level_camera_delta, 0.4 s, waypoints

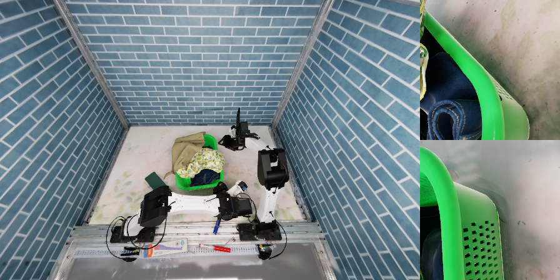R 91 767 613, -61 69 38, 76 64 5, 57. L 75 756 327, 0 56 83, 56 69 -47, 51. Camera 879, 1 76 65, 100 -1 0

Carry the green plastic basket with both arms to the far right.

R492485508505498504501 L497501501504499502501
